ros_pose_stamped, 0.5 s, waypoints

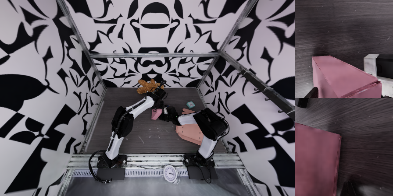R 349 -54 13, 41 59 -70, 3 -77 -63, 0. L 389 -40 122, 31 -24 -92, -11 -97 22, 67. Camera -48 65 802, 62 -1 -78, -1 -100 0
right_pose: {position: {x: 0.3487, y: -0.0536, z: 0.0129}, orientation: {x: -0.919, y: 0.059, z: -0.203, w: 0.332}}
right_gripper: {position: 0.0000}
left_pose: {position: {x: 0.3886, y: -0.0401, z: 0.1220}, orientation: {x: 0.979, y: -0.037, z: 0.162, w: 0.117}}
left_gripper: {position: 0.0669}

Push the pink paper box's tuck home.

right_pose: {position: {x: 0.3451, y: -0.0586, z: 0.0288}, orientation: {x: -0.923, y: 0.061, z: -0.195, w: 0.327}}
left_pose: {position: {x: 0.4064, y: 0.0446, z: 0.1432}, orientation: {x: 0.923, y: -0.024, z: 0.161, w: 0.348}}
left_gripper: {position: 0.0577}
